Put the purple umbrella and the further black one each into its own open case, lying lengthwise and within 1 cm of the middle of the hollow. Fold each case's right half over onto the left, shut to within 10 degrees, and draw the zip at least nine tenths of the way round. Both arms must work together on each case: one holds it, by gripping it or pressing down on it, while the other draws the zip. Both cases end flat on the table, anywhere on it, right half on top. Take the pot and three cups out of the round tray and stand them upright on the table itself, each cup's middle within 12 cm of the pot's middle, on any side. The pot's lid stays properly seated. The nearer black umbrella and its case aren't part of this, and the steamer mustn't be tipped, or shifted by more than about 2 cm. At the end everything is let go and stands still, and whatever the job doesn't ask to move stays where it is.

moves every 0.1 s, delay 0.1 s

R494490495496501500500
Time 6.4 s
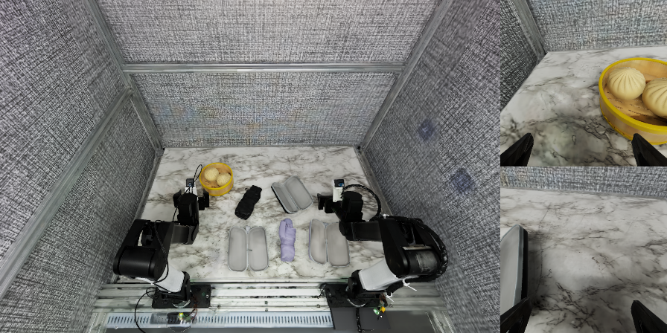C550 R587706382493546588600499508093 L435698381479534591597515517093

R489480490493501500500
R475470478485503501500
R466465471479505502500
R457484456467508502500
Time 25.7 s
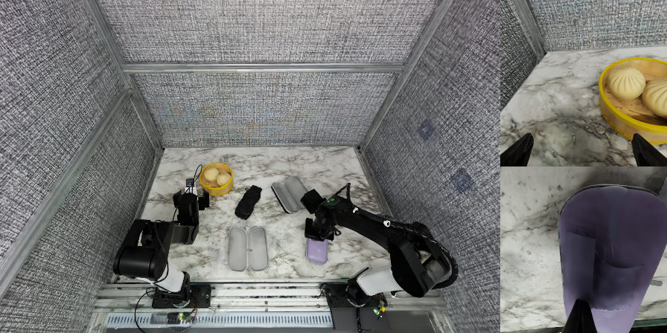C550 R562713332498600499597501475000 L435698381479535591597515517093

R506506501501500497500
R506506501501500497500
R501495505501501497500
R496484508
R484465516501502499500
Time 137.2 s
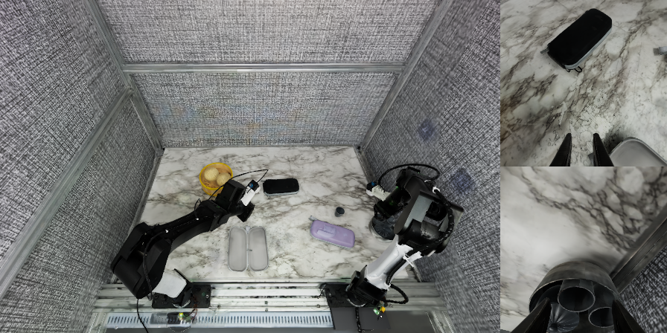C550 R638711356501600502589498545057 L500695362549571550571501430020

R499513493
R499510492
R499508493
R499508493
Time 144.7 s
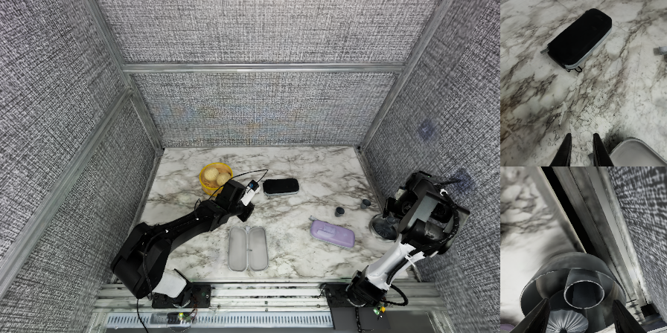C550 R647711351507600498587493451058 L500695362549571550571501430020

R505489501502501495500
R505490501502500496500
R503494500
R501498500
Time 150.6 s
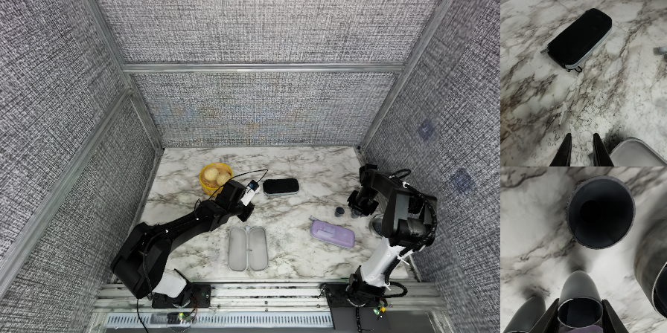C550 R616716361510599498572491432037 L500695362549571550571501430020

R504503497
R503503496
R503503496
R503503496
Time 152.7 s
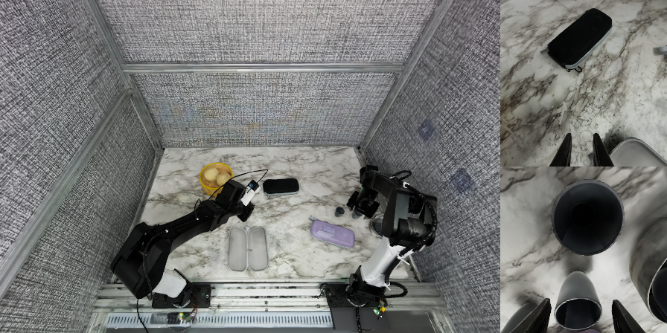C550 R617717360511599496571489430057 L500695362549571550571501430020

R499454503
R519456491504507498511
R536466474505514497511
R551484459505519496514
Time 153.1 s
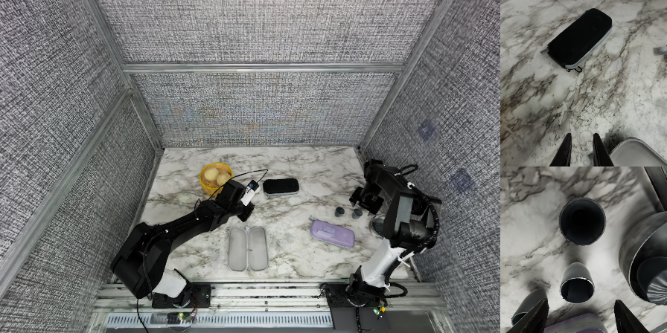C550 R620708361512599498568490428064 L500695362549571550571501430020

R556498454504519495508
R546506465503512495505
R538507479504506495500
R523501494504500495500
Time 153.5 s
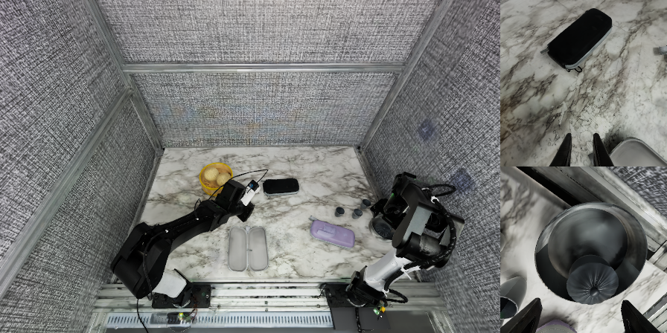C550 R636709344512599495549489414074 L500695362549571550571501430020

R512497503505497496500
R506494506504496496500
R504494505503497497500
R503494504503498497500
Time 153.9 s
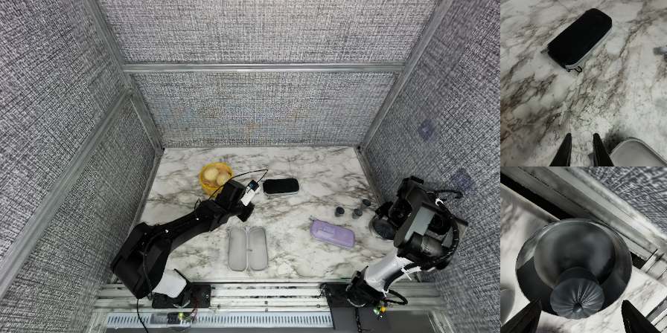C550 R640710343514599496549490413074 L500695362549571550571501430020

R502494504503498497500
R502495503502499498500
R502496502
R501498501
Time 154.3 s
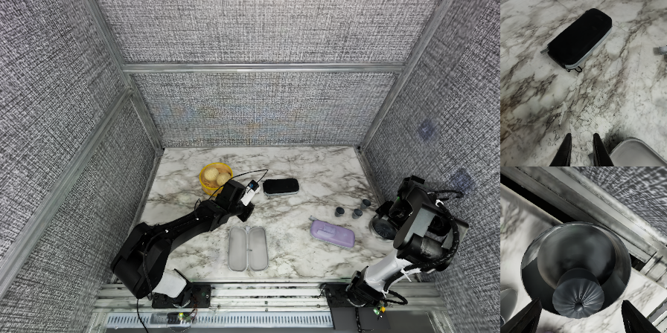C550 R640709344515599498550491414074 L500695362549571550571501430020

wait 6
R500499502
R501499502
R501499502
hold
hold
hold
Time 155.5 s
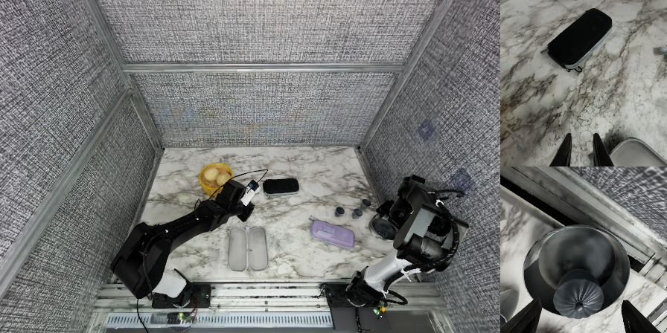C550 R641708344516599499550491414074 L500695362549571550571501430020

hold
R500504501
R501507502
R501512502
R501517502
R501521501
R499524498
R497525496
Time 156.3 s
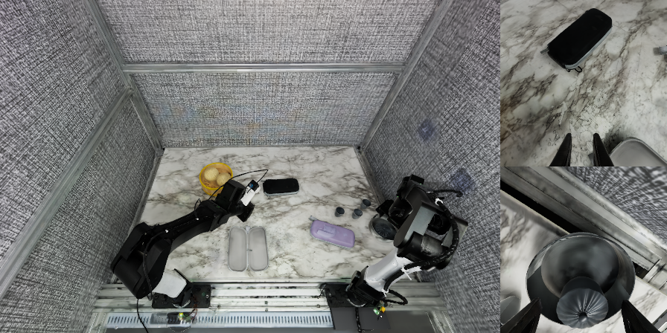C550 R642710346517599500550492414074 L500695362549571550571501430020

R497525495
R496525495499500501495
R495525495499500501495
R491521492499500501492
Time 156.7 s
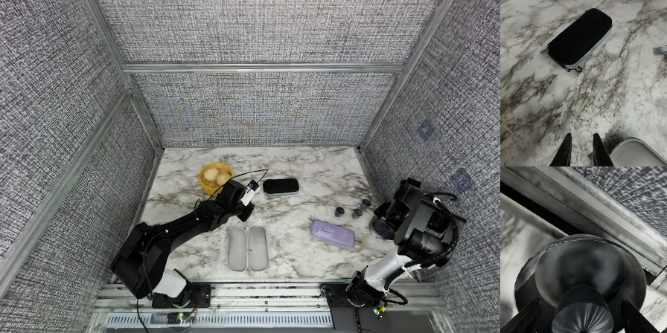C550 R642715346517599500550492414072 L500695362549571550571501430020

R488517491499500501495
R488513490
R489508491
R494503494
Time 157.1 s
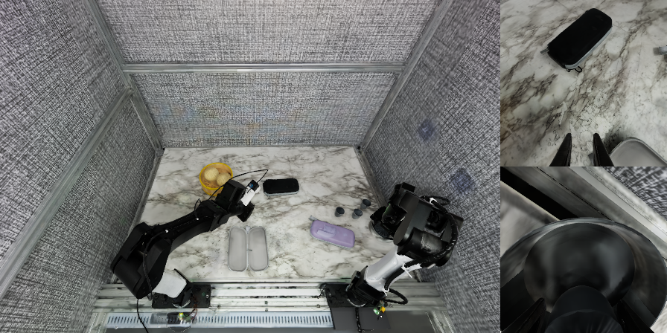C550 R639720344516599499551491414066 L500695362549571550571501430020

R496501496
R496502495
R496503495
R496503495499501501495
R496503495499501501495
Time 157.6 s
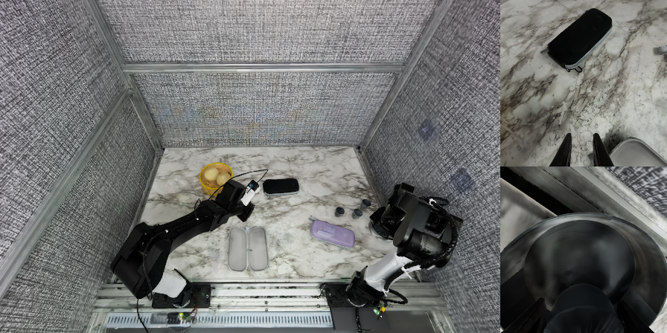C550 R638720344516599500551491414065 L500695362549571550571501430020

R497503495499501501492
R498502496500500500492
R499501498500500500492
R499501499500500500492
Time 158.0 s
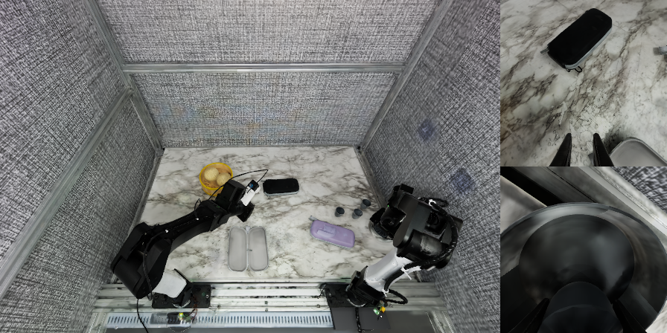C550 R637720343516599499550491414058 L500695362549571550571501430020

R500501500499500501495
R500501500499500501495
R500501500500500500506
hold
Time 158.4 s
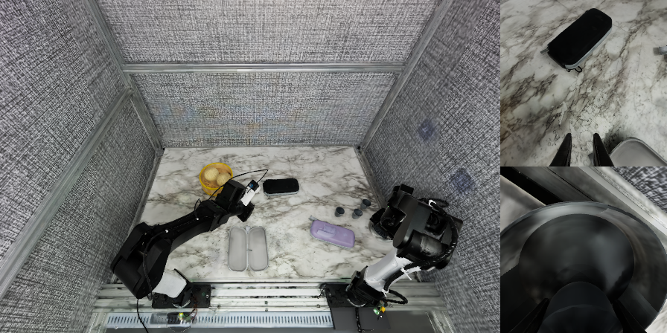C550 R637720343517599500550491414058 L500695362549571550571501430020

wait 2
R502497501
R505494503
R508482505
R511470508
R510457508
R507450503
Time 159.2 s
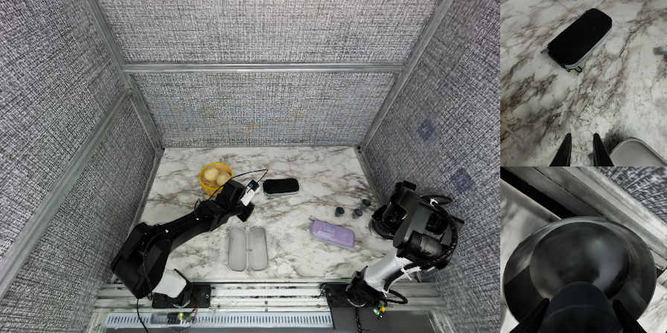C550 R639715345517599500550492414058 L500695362549571550571501430020

R493455509
R480461518
R467476532
R458488541
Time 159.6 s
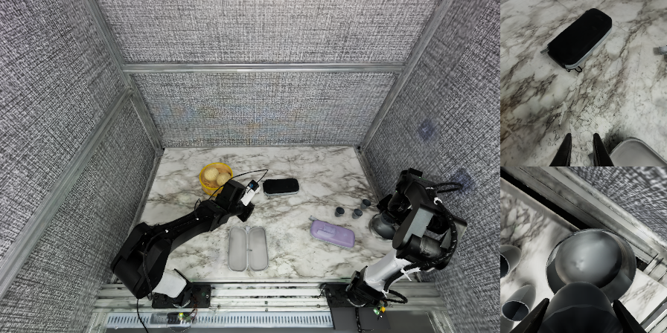C550 R638703351517598502551492414058 L500695362549571550571501430020

R457499544498503502500
R459503544497505501500
R461501545499505500500
R462499546500505500500
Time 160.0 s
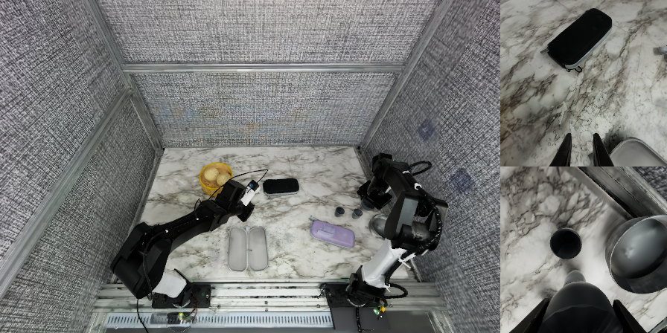C550 R622702366516599500554492416058 L500695362549571550571501430020

R469510539500505499500
R475522531499506499500
R488537515498505499500
R498545509500504499500
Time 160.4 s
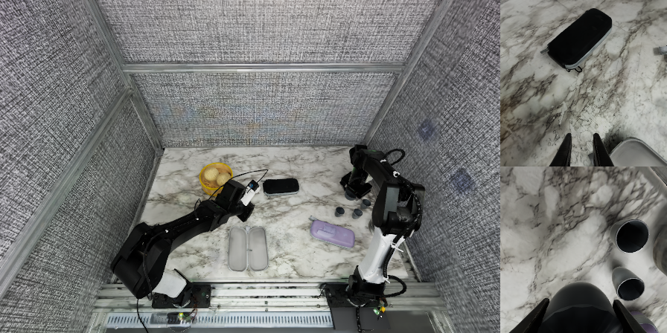C550 R610707379515599499553491416058 L500695362549571550571501430020

R504539507502503498500
R505533507502502498500
R505522510503502498500
R506515509502501498500
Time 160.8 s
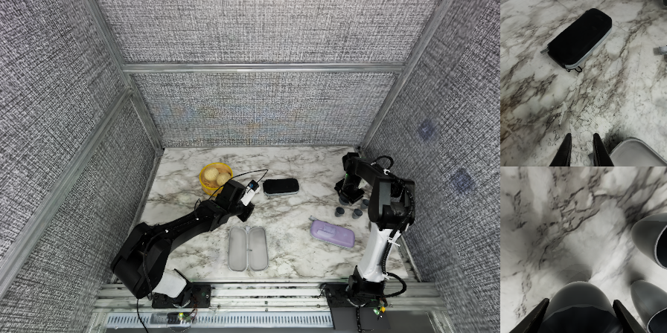C550 R609719379515599498551490415058 L500695362549571550571501430020

R505510506
R505507503
R504505501
R504504501
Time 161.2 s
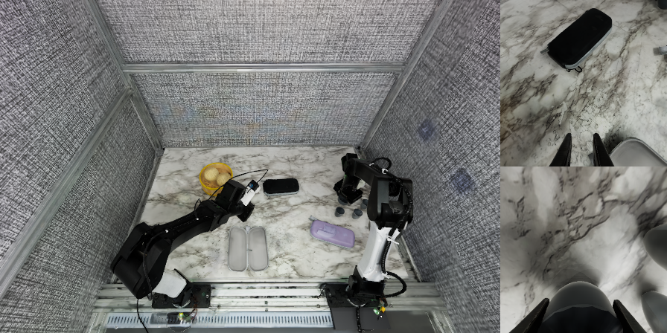C550 R609721381515599500551492414058 L500695362549571550571501430020

R504503500
R505503500
R504503500
R502503500
hold
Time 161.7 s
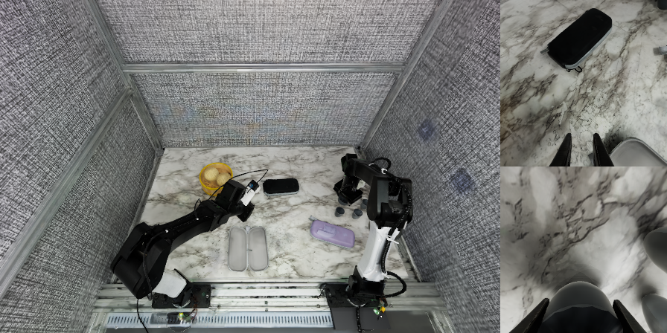C550 R610722381516599499551491415058 L500695362549571550571501430020

hold
hold
R501500500500501500521
R501500500500500500521
R500500500500500500514
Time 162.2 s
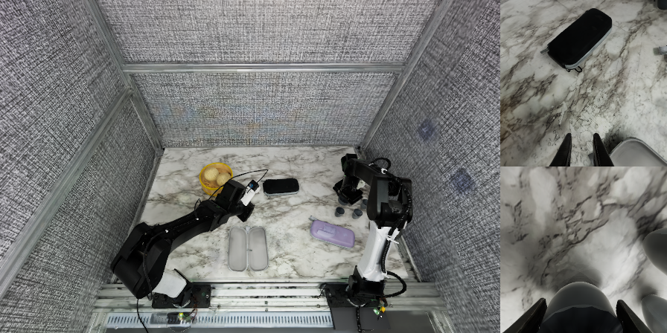C550 R610722381517599499551491414071 L500695362549571550571501430020

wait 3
R499495500
R499490500
R499479500
R498469501
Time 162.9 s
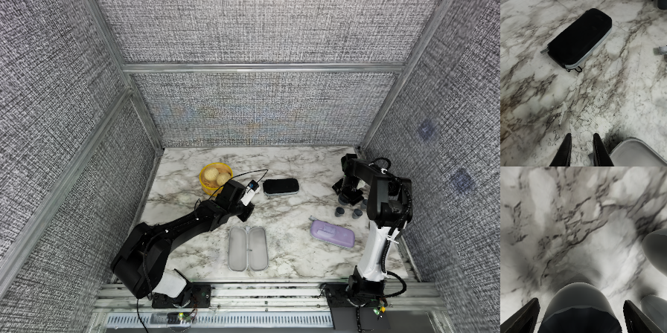C550 R610721381517599499551490414078 L500695362549571550571501430020

R498454500
R498442498
R498442495
R497446492
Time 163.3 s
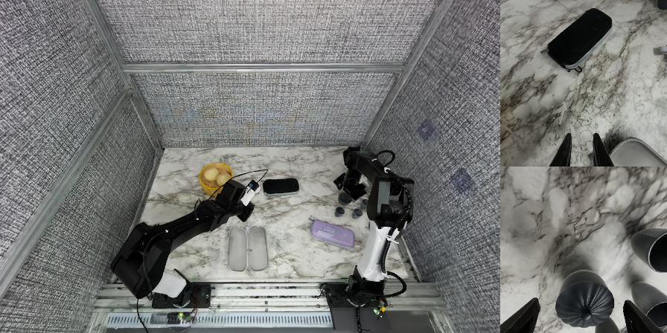C550 R611712384517599499551491414078 L500695362549571550571501430020

R497463489
R497477489
R497485491
R498486494
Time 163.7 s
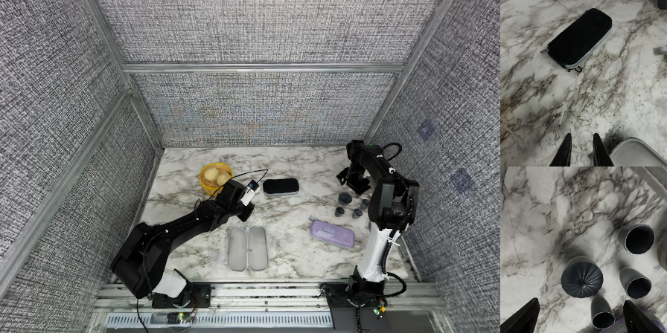C550 R610703383517599498551490415078 L500695362549571550571501430020

R498486497
R498486498
R499487499
R499489500
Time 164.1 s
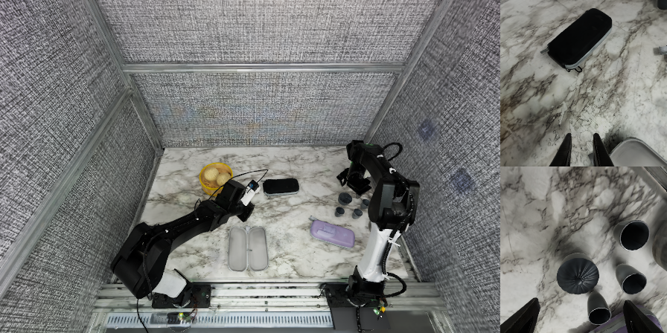C550 R610702381517599497551489415078 L500695362549571550571501430020

R499494501
hold
R499502500
R500503500
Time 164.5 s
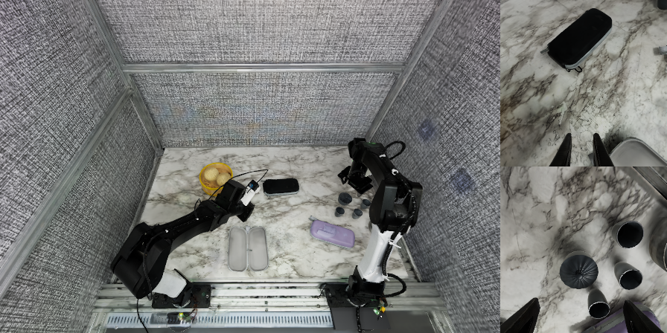C550 R610699382517599499551491414078 L500695362549571550571501430020

R500503500
R500503500
R500503500
R500503500
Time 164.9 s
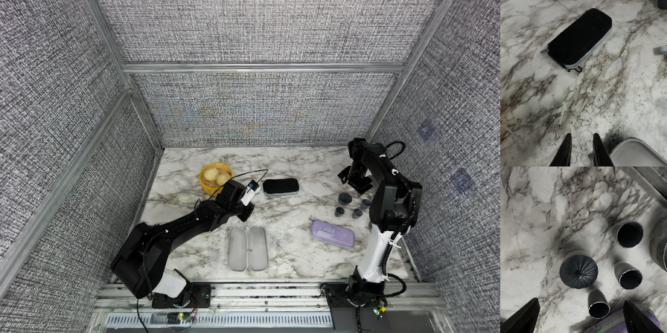C550 R610699382517599499551491414078 L500695362549571550571501430020

R499503500
R499502500
R500502500
R500502500
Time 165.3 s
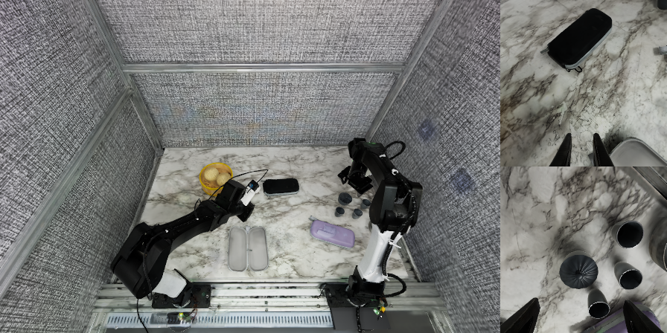C550 R610699382517599499551491414078 L500695362549571550571501430020

R500502500
R499502500
R500502500
R500502500
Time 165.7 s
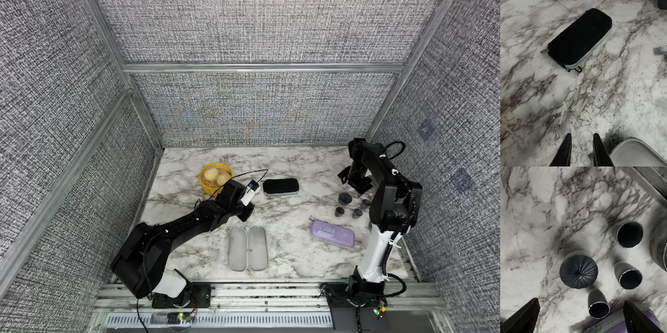C550 R610699382517599499551491414078 L500695362549571550571501430020

R500502500
R499502500
R500502500
R500502500
R500502500
done
